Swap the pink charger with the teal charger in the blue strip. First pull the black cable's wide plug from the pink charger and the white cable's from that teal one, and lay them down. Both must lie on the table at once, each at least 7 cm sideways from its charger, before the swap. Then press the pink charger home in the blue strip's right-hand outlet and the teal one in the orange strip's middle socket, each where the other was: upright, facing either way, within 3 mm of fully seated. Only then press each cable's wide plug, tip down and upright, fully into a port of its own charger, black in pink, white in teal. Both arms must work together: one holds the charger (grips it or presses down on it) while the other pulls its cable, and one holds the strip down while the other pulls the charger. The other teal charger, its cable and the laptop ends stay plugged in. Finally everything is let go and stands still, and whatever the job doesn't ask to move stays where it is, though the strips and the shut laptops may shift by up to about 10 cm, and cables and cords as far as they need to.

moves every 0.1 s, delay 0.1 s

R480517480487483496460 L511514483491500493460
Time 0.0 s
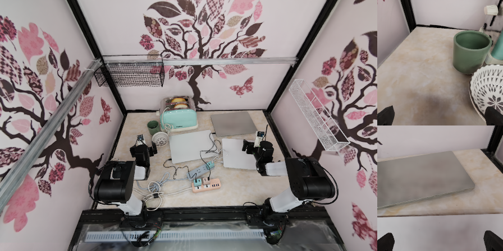C550 R594696381506539592600505492095 L428696375471535589596506528094

R460533459475465492460 L523528465482501486460
R443529437471449490460 L535526446477501483460
R435522423472439491476 L543521436476501483460
R435508420478437494486 L544511434479500485460
R436498421483436497500 L539507435481498489472
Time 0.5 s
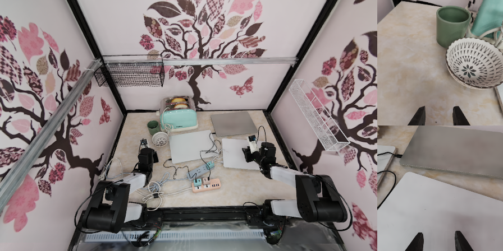C550 R577700364467560573590498543033 L444697361486552584597492521011

R439485430491438502500 L534502440485495492489
R441477435496440505500 L531495446489494494500
R442475437500443510500 L533484454494494494500
R442472440502445513500 L535474461499494493500
R442471443504448518500 L539472463501495493500
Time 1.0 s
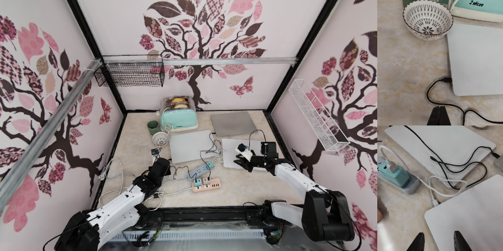C550 R558692344428561534542500591033 L466692341502561579597481513000

R443471446504451521500 L542473464502496492500
R444473452504457524500 L545474464502498493500
R444473458505462526500 L548474465503500492500
R452484472503474521500 L557476465503503491500
R459494486502485515500 L565477466504506489500
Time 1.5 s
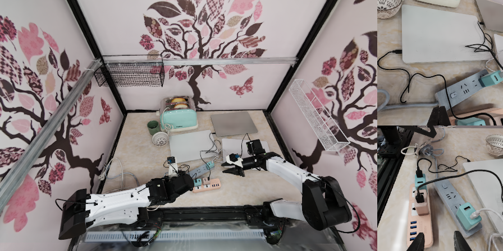C550 R536686329409541492490497599033 L493683323519561577595470501000

R469503499502495509500 L582485480505509484500
R474508506501501506500 L595492494507512478500
R484517495496500502500 L560517510505506492500
R491526482491498498500 L524535515503501506500
R496522482490498497500 L502525513502498509500
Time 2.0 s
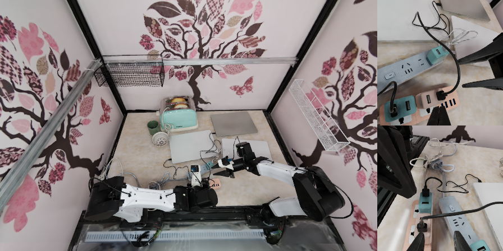C550 R527691326407536487484494599033 L519689318533558575592462488000

R499514488492499497500 L496513510502498506500
R499504495495500499500 L496502506502499503500
R500502496496500499500 L497499505
R500503496496499499500 L495500505
R500503495496499499500 L495500504501499503500
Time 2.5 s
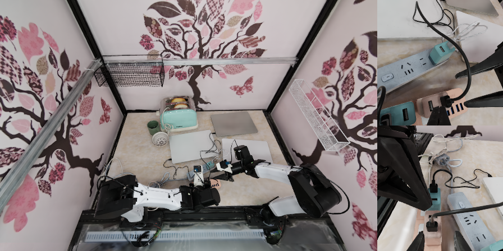C550 R527694324408537486484498599033 L519693320530559575593466489000

R500503495496499499500 L496500504
R500502496497499499500 L496500503
R500502497 L497500501
R500501498 L498500501
hold
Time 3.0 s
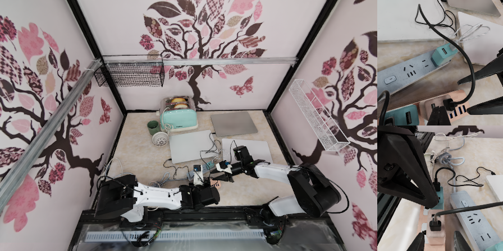C550 R527695323409538484483501599033 L518693321529559575594468489000

hold
hold
R500498501
R500498501
R500498501 L500498501
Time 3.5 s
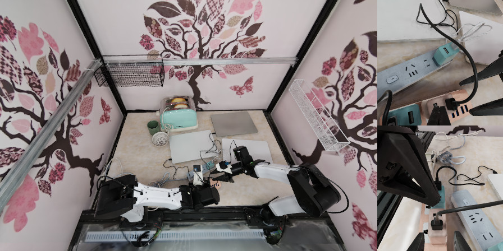C550 R527695323409538484483502599033 L517693321529559575594469489000

R499498501
R499498501
R493502499502500500500 L504502502501500498500
R487506497504499500500 L507505505
R484507497504500499500 L507505504
R486509499503502498500 L505504503
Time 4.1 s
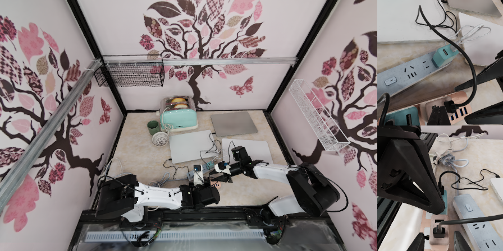C550 R523695321409537481479499598033 L518694322528558576594468490000

R493508502502504498500 L503505500
R497507503501504498500 L503508500
R501507503500504498500 L502513500
R502507502500503498500 L500517499
R502507501500503498500 L499515499
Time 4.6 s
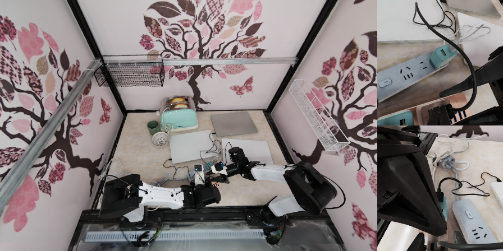C550 R521695322409537483480498598033 L519696322529558576594467489000

R502507500500502498500 L499509499
R502506500 L500505499
R501504500 L500505499
R500502500 L499505499
L498505499
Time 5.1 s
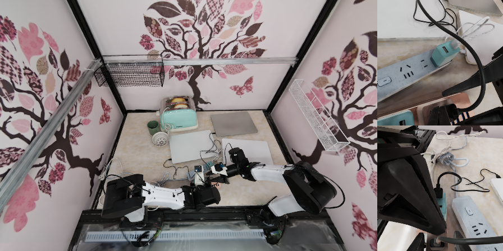C550 R522697322409539484482498598033 L519697322529558576594467489000

L498505499
L499504499
L500502499
hold
hold
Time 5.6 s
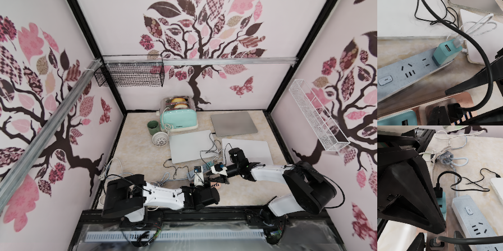C550 R522697322409539484482498598033 L519698322529558576594467489000

hold
R500499500500500500468 L499503498499501501500
R500499501500500501468 L498506497498501503500
R500499500500500501487 L492516493495503507500
R500499501500500500488 L487526488491505512500
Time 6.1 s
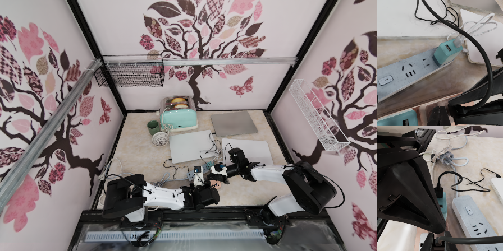C550 R522697322409539484482498598013 L519698322529558576594467489000

R494479500506495510488 L478538482487506518500
R488460500511490519490 L469549475482508524500
R486444498516485525490 L464553473480508526500
R485431495520482530490 L459558470479509529500
R486430496519482529490 L459558470479508529500
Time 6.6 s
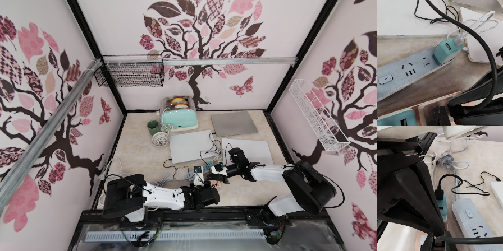C550 R521696322408536483481497598013 L519698322529559576594468489000

R486429496519483528490 L460557471479508528500
R491447498514489518490 L462557471479508527500
R498476500504498504490 L462557471479508527500
R504500501495505492490 L472545478484507520500
R507511504490509485490 L482533485489505514500
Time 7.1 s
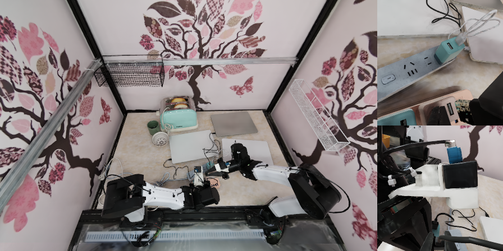C550 R518682321405522477473483595013 L518698322528559575594469489000

R509515505490511482490 L493515493496502505500
R510517505491511482490 L503496502502499497500
R508511504494508487490 L503497501502499497500
R504504503497505492490 L502499500
R501497504500502496490
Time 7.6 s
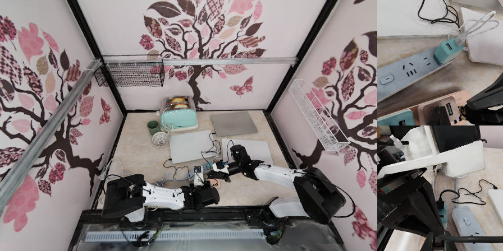C550 R522690321409537483481499598013 L519698322529558576594468489000

R499493504
R498491504503501500490
R498491504503501501490
R499491503503500501490
R499493503
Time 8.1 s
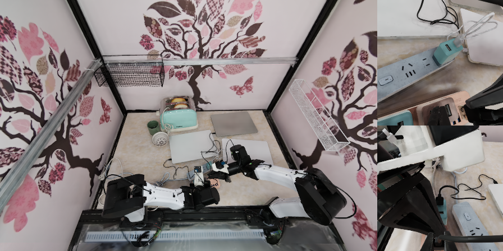C550 R522688322409539484482499598013 L519698322529558576594467489000

R499497502
hold
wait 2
L495497500500500503500
L491494499500500506500
L488483497498500507500
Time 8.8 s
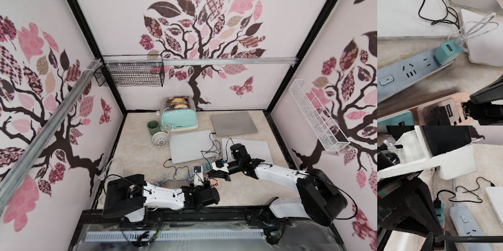C550 R521687322409538484482498598013 L518698322528558577594468490000

L487472494496500507500
R509517503491508478490 L472470477486503498500
R517533505481515457490 L459473460476505489500
R522529512481518437490 L450482450465511487500
R529526514482519424490 L449493447457517489500
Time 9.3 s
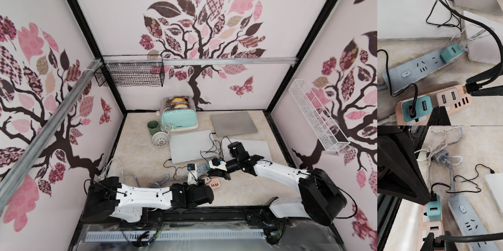C550 R521689326421560488491508599013 L507686315536565567591459492000

R533522522491516418490 L466496462463520489500
R539519528500513416490 L479494476471521486500
R523528537509506425490 L490491476478528482500
R506533544516499435490 L496485472482534476500
R495542539517495446490 L485488493491517480500
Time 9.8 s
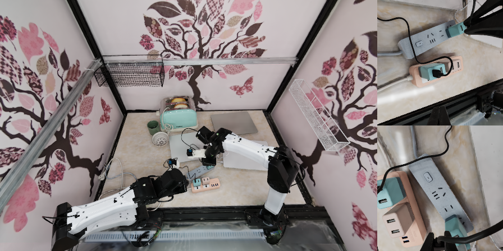C550 R515694343490599499507502600013 L494682312559572536578438498000

R490546534517493454490 L475493516499497487500
R490547520511496469490 L483496514501495493500
R486546512506499483490 L494496504501499496500
R494536502500502491490 L504494496501505497500
R498527498498502496490 L506493494501506497500
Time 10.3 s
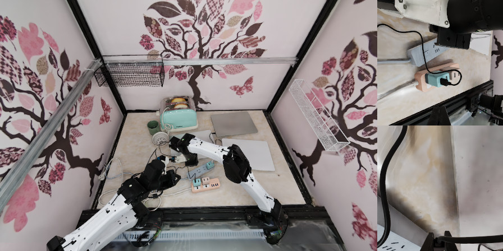C550 R504713352521597512497488599013 L486681317562567541572431505000

R502517497498502497490 L506493494501506497500
R503511496498501497490 L506493494501505497500
R505511496498501497515 L505493495501504497500
R505511496498501496515 L503494497501503497500
R505511495498501496513 L502495499
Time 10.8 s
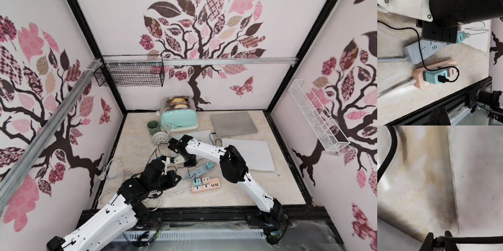C550 R503714352521597513497488599026 L487680316565566538571430502000

R506511495498501496500 L501497500
R505509496498501496500 L501497501
R505507496498501497500 L500498502
R504504496 L500498502
R503500497 L500498502
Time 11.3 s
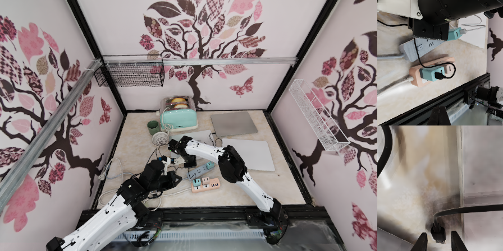C550 R504717352523597511498489599027 L488680315566565537570429500000

R502499498 L500498502
R502499499 L500498502
L500498502
L500498502
L500498502
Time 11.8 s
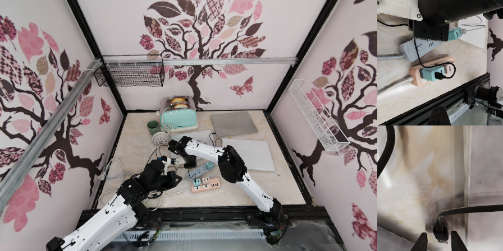C550 R504717351524597510498490599027 L488680315566565537570429500000

L500498502
L500498502
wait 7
R502483498499501500500
R503467496499502501500
R491446504510512520500
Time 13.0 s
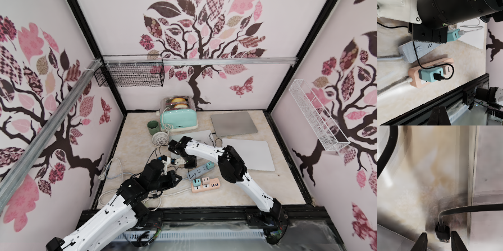C550 R506716350526596508498492600027 L488679316566565537570429500000

R477428513523523540500
R481418510530534556500
R480415511533540568500
R497430500526540566500
R508442491519537561500
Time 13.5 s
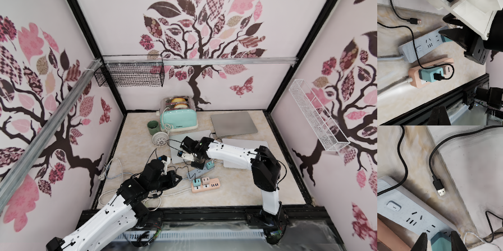C550 R513695343486594530539477589027 L488679316566565537570429500000

R516446490516534559500 L520488516502499494500
R519442492516532560500 L541477532504499487500
R518438507526531560495 L562480543500501486500
R517435519535532559495 L573485545497503487500
R515449529539531551500 L574495545494504489500
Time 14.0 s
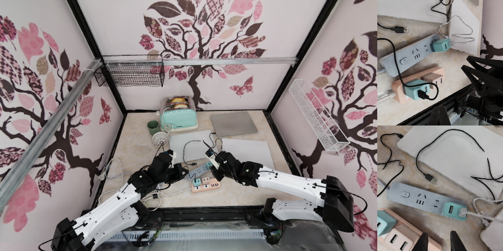C550 R529686335454567559577496564023 L501679327569564535566425505000

R514460530539529544500 L572502542493505491500
R499470527531518534500 L562507542497504490500
R485473523524507528500 L556512541500504490500
R486497521511503513500 L532529521497503496500
R495522518501502499500 L514543503494503503500
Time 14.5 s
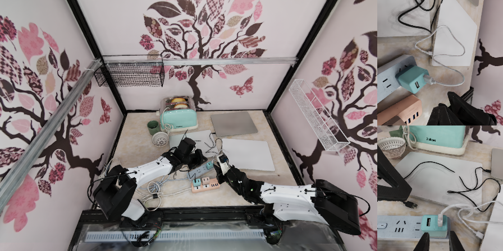C550 R532693340454540579587500550022 L524688346572563529563423511000

R498514514 L504531492494503504500
R497500510502501502500 L501519490496503503500
R492482508506500507500 L500510490498502501500
R491479508507501508500 L500508490498502501500
R492479508506501507500 L500508490498502501500
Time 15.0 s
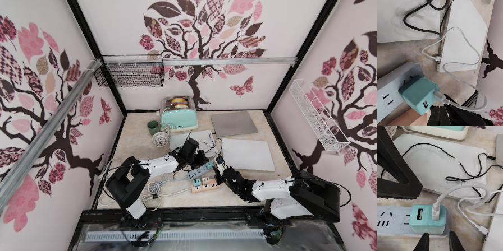C550 R533701342458547578587496549022 L524693347571565527564424513000

R493480508506501507500 L499509490498502501500
R494482507506501506500 L499509491498502501500
R494483507505501506500 L500507492
R496487505504501504500 L501503495
R498491504502501503500 L501501498
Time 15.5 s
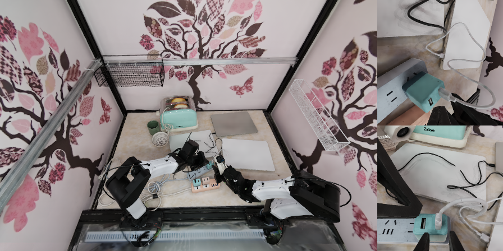C550 R531698343456542579587498549022 L524695344571566525565425513000

R499494503
R499496502
R500498501
hold
hold
